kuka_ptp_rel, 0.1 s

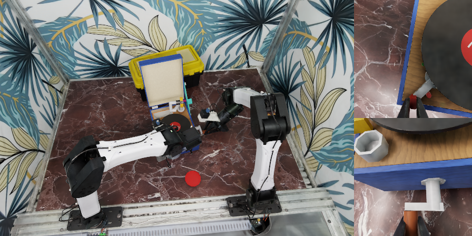R joints 4 119 79 -63 -44 -98, 320 -165 51, -23 69 -69, 97 17 -16, 15. L joints -65 105 80 -62 -31 -86, 229 27 110, 47 18 -86, 36 -93 0, 11. Camera -139 -7 882, 55 -3 -84, -8 -100 -1

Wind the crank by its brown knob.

R: PTP_REL {A1 0.05, A2 -0.27, A3 0.97, A4 0.34, A5 -0.28, A6 0.47}
R: GRIP(0.0)
L: GRIP(0.0)
